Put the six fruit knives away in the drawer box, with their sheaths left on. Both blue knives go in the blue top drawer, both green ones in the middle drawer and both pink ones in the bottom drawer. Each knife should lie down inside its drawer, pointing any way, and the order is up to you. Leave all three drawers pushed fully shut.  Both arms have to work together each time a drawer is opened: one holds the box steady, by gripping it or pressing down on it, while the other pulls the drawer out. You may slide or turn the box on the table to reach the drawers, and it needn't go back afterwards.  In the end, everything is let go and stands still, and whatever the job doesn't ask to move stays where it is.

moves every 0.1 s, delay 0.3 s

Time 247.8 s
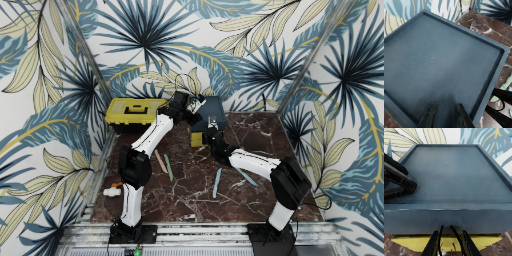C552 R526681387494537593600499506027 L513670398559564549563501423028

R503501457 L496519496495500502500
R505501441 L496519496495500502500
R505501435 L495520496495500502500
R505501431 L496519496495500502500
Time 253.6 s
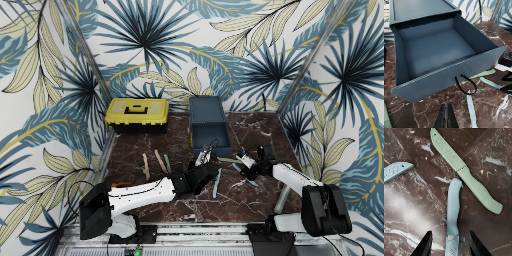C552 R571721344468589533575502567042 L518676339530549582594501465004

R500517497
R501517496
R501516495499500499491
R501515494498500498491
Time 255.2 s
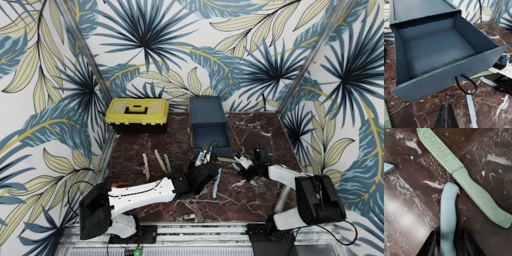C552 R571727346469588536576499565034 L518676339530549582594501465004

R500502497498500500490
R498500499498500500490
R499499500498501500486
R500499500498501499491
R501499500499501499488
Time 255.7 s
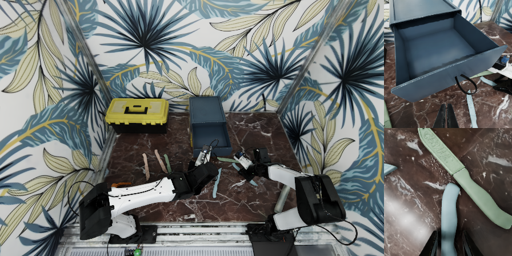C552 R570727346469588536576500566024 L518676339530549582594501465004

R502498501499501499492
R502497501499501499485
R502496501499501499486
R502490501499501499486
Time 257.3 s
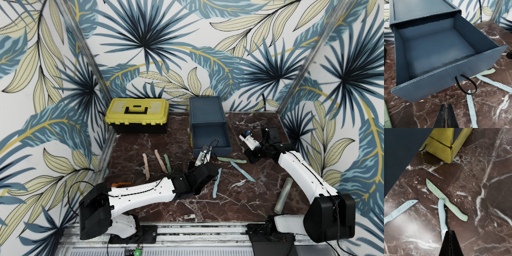C552 R569685358468583547583501556000 L518676339530549582594501465004

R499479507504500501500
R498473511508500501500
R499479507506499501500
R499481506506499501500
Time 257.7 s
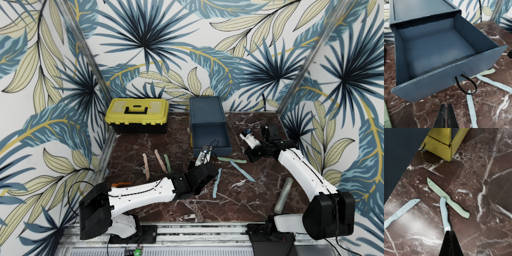C552 R569690356469585542583503555000 L518676339530549582594501465004

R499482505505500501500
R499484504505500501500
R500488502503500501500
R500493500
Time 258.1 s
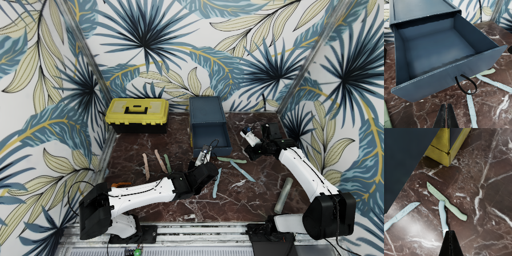C552 R569688357469584544583502555000 L518676339530549582594501465004

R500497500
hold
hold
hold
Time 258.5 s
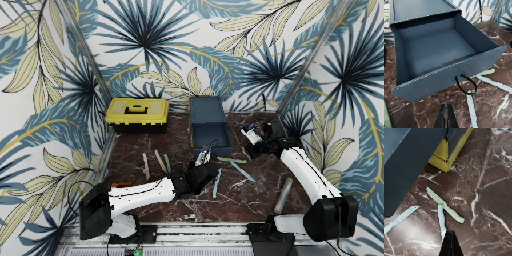C552 R569685358469583547583500555000 L518676339530549582594501465004

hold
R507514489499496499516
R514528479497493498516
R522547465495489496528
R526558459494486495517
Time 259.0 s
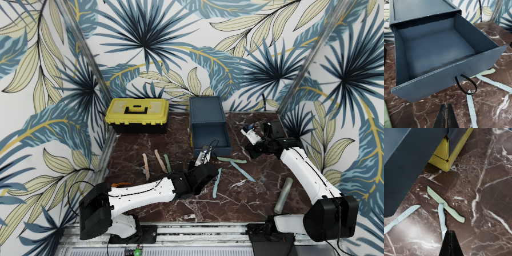C552 R569685357468583546583501556003 L518676339530549582594501465004

R523556460495484495519
R519549464497484495511
R510530479500487497506
R503516490502490498500
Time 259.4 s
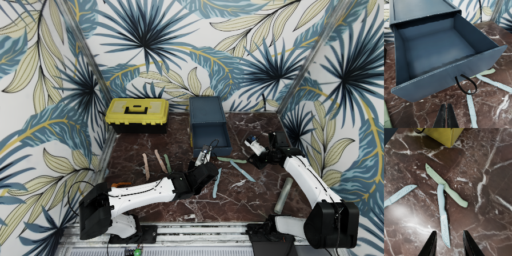C552 R578701345468587537579503562036 L518676339530549582594501465004

R498506498502493500500
R497506497501496500500
R498507496
R498507495
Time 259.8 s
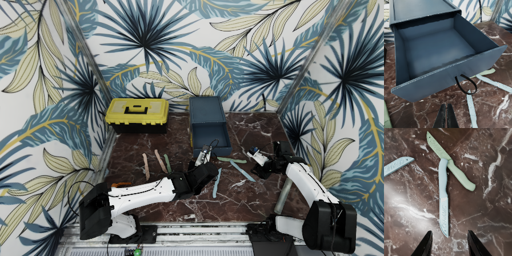C552 R582706341468588534573500568042 L518676339530549582594501465004

R498506495
R498504497
R499502498
hold
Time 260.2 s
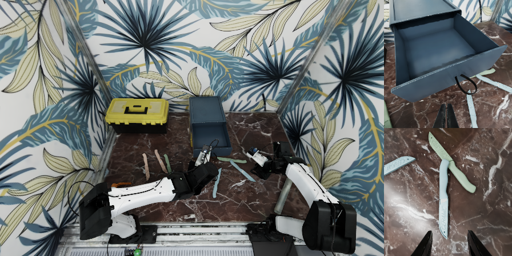C552 R581707340467588534572500570042 L518676339530549582594501465004

hold
hold
hold
R489510507
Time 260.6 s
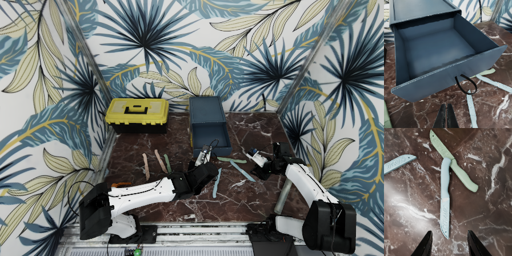C552 R581708340467588533572500570042 L518676339530549582594501465004

R479519514
R471530522
R471536528
R480532528501505499500
R488526527503506499500
R497518522504506499500
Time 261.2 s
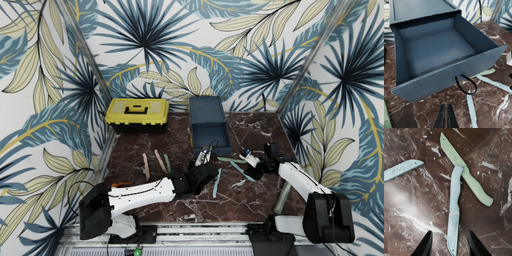C552 R571716342464589529567503574042 L518676339530549582594501465004

R500515517504505499500
R502513512503504498500
R502512508501504498500
R503511506501503498500
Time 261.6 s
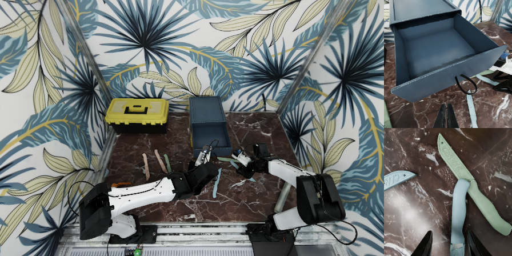C552 R567723348464588531569503573042 L518676339530549582594501465004

R504511504500503498500
R505511502500503498491
R505510502499503498491
R505508502499503498495
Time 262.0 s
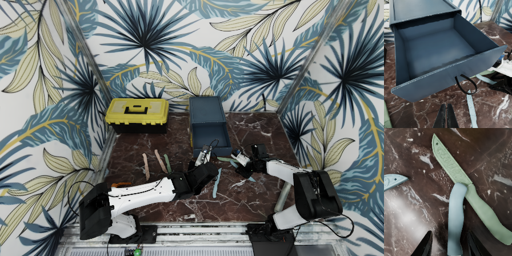C552 R567725349464587533569501572042 L518676339530549582594501465004

R505506503499503498500
R505505503499503498500
R505505502499503498500
R505506502499503498500
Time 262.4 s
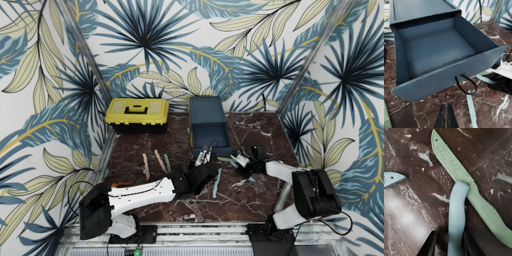C552 R567727349464587533569501572033 L518676339530549582594501465004

R505504502
R504504501
R504504500
R503504499
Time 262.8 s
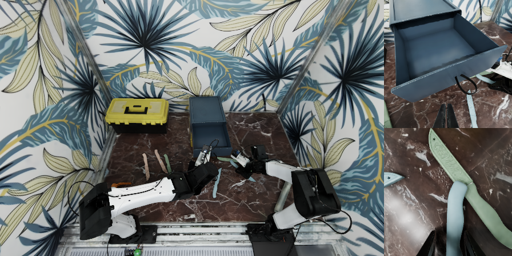C552 R567727349465587533570501571033 L518676339530549582594501465004

R502503498
R502503498
R502503498
R501501499499500499491
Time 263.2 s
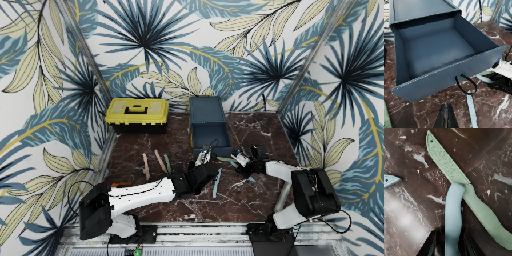C552 R567727350465587534571501571033 L518676339530549582594501465004

R500498501499500499491
R501498501499500499485
R502498501499500499490
R502498501499500499488
R501497501499500499492
R501496500499500499485
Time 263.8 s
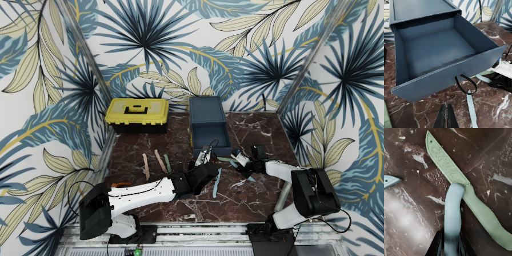C552 R567727350465587534571501571016 L518676339530549582594501465004

R502495500499500499485
R504489497500500499485
R506483496
R508472492
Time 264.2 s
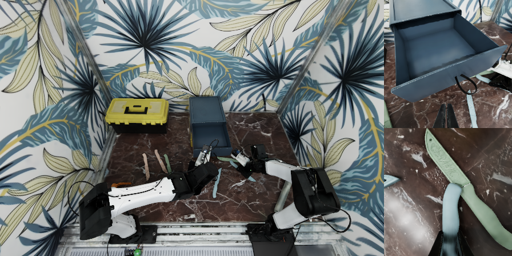C552 R568727350466588533571501570015 L518676339530549582594501465004

R510460491
R508441498504501503490
R506428503505503506490
R500416509505506509490
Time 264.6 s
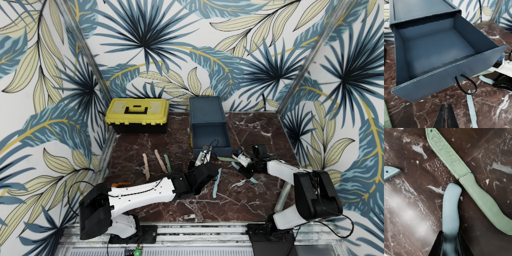C552 R571723347468590531573502569015 L518676339530549582594501465004

R495411509504507511490
R486410511502508513490
R481411512501508513490
R470418513500506512490
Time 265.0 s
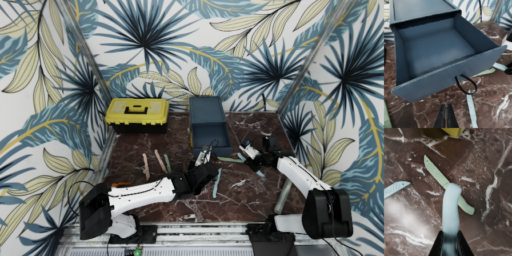C552 R574700352468586540577499564015 L518676339530549582594501465004

R460428514498502510490
R448447514495498506490
R444459515494496502490
R437475513494493498490
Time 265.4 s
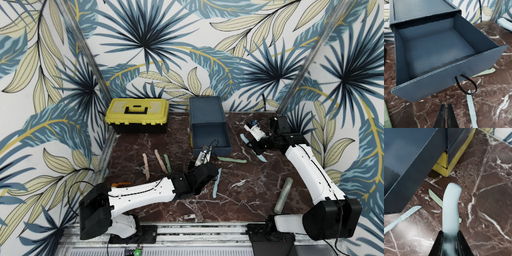C552 R567672361463580548581503559015 L518676339530549582594501465004

R435484513495490495490
R435496511495488492490
R437503510496487491490
R447508506497488492490
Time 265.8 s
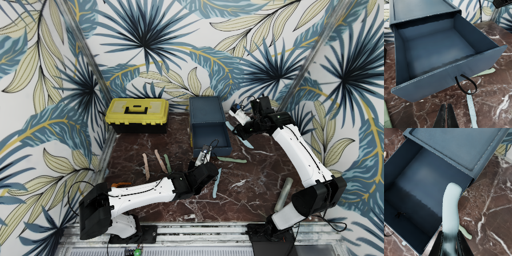C552 R546662368460582540575505566015 L518676339530549582594501465004

R455510502498489493490
R475503499499493495490
R489496497501496498490
R499491495
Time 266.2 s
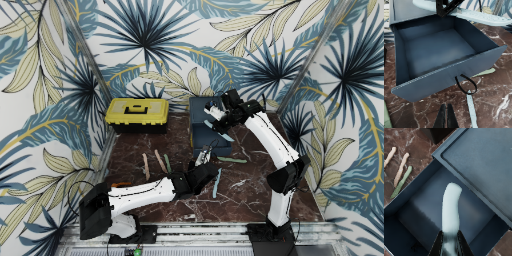C552 R525667373463588530566502575015 L518676339530549582594501465004

R500489496
R499488496502498501490
R499488496502498502490
R498488497503498502490
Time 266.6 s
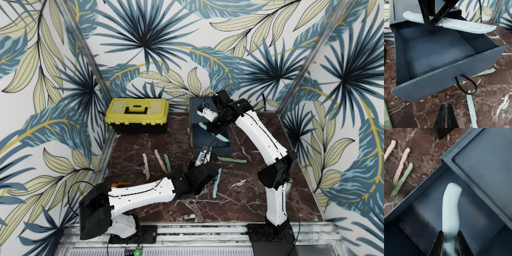C552 R523669373465589528565501576015 L518676339530549582594501465004

R498490498502498502490
R498490498502498502490
R498490498502499502490
R498492498
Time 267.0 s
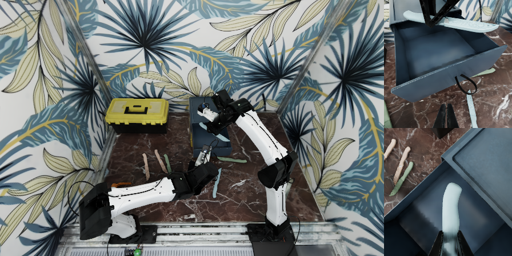C552 R523668373465590528564501577015 L518676339530549582594501465004

R498494498
R498497499
hold
hold
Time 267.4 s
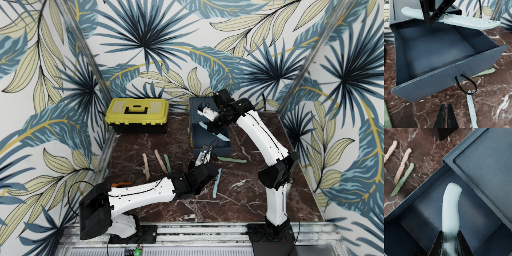C552 R523666373464589529563500577015 L518676339530549582594501465004

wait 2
R499507502500502500490 L484500501499500500500
R497514503500504500490 L467500502499501501500
R498527503500503500490 L448500503498501501500
R498537504 L438498506
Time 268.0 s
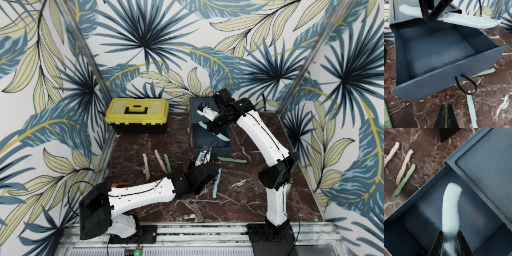C552 R523666372464588529563500578015 L517676339530550582594501465004

R499543506 L443501504498502501500
R498542509502503501490 L451505502497503503500
R497533510504502501490 L474508499497505504500
R497524511504502502490 L491509497497505504500
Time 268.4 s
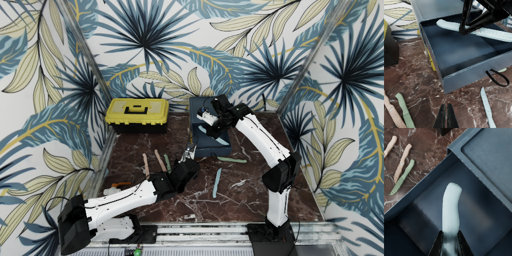C552 R523676370465590527564502577015 L497674341528549583595499469004

R497514510504502502490 L503509496497505503500
R499508508504502501490 L503508498497504502500
R500505505503502501490 L503506499498503501500
R501504503 L503506499
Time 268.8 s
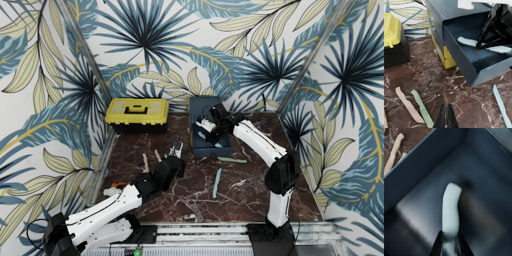C552 R522686372465589527564502577015 L489674342529550582594500467004

R502504502501502500514 L501505500
R502504502500502499512 L500503501
R504497500499502499510
R505490499
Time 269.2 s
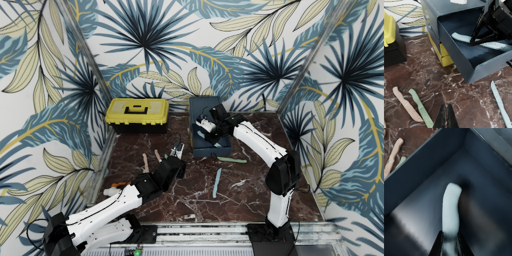C552 R521686373463588530564501577016 L490675341531552580593500464004

R508475496
R511464494
R515458491
R518457487497501497500
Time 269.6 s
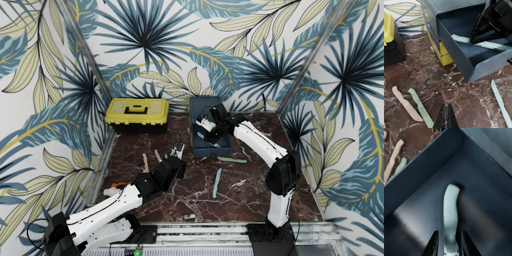C552 R521682373463588531564501577027 L490676341531552580593500464004

R525464476496504497515
R531474466495506497515
R538491453493510496509
R541499448494514497500
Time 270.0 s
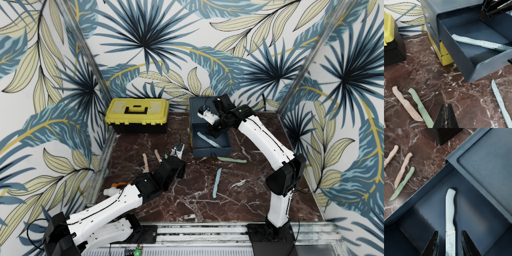C552 R523665371460585534564499577033 L490676341530552580593500464004

R542511446495518498500
R538518447497521499500
R532530450499523500500
R529537455500526501500
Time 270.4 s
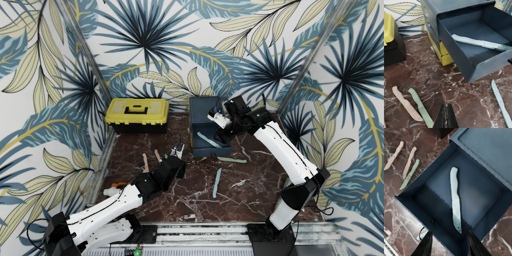C552 R535660353465587534572502570042 L490676341530552580593500464004

R525547461501529501500
R521551467502531501500
R513555472502533500500
R507557476501536499500
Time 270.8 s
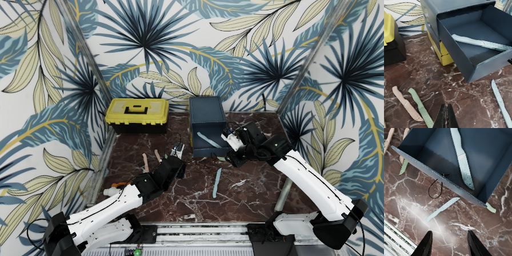C552 R545671332470588538583504555042 L490676341530552580593500464004

R497556481500538498500
R491555484500541497500
R481550489499543497500
R476547491498545497500
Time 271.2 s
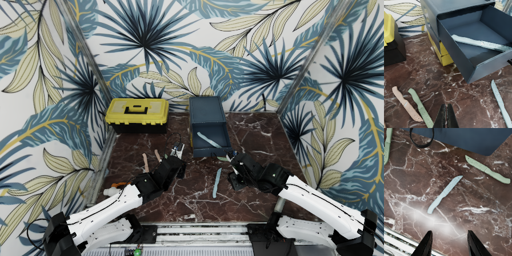C552 R546689317482589541594504534042 L490676341531552580593500464004

R474538495497543498500
R471526499497540500500
R482512504500529502500
R495506504501519500500
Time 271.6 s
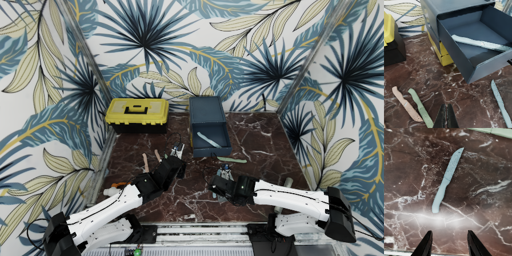C552 R537705310501593537600499500042 L490676341531552580593500464004

R507505501501510497500
R508504501501506495500
R508504501501503494500
R508504501501502494500
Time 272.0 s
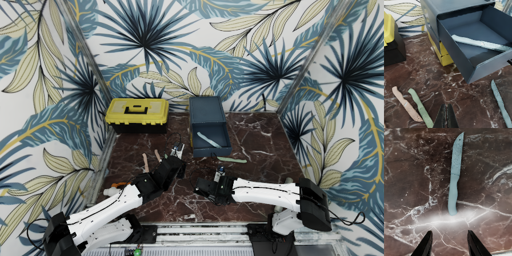C552 R529707312504593536597505477042 L490676341531552580593500464004

R508504501501501494500
R506503502501500495500
R504501502501500497500
R502500502
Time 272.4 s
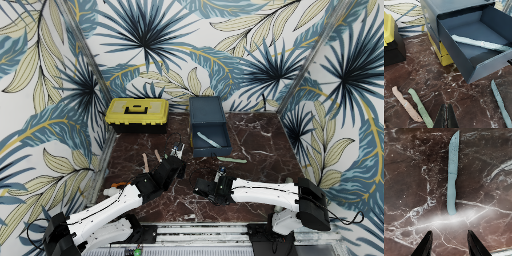C552 R530708311506593535597503475042 L490676341531552580593500464004

R501499502
hold
hold
hold
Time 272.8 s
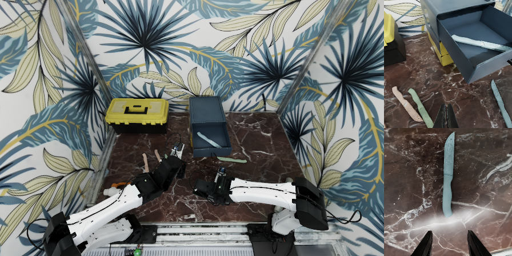C552 R531708311509593536597501475042 L490676341531552580593500464004

R500509506
R500518512500501500500
R501530518500502500500
R503539521
R503537519
R501532518
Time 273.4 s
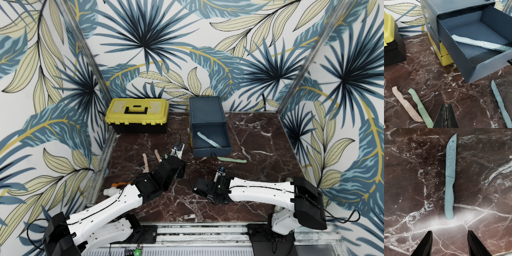C552 R531711314509593536596501473042 L490676341531552580593500464004

R499524513
R499521509
R499517505
R500516502
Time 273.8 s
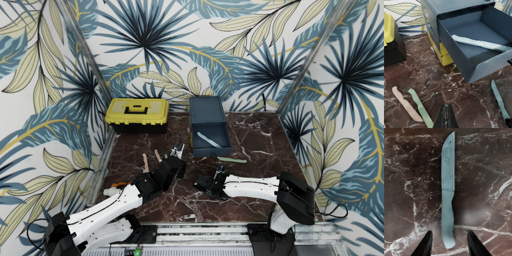C552 R533721320511593536596499471042 L490676341531552580593500464004

R501515500
R502514498
R502513497499500500491
R502512497499500500491
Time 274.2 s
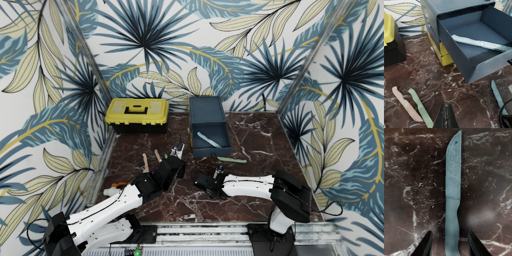C552 R532724322510592537596501472042 L490676341531552580593500464004

R503510497499500500495
R504509497
R504507497
R504507497
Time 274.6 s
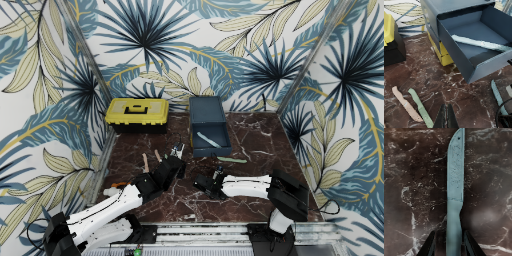C552 R532726322510592537596501472033 L490676341531552580593500464004

R504507497
R504507497
R504506497
R503505498
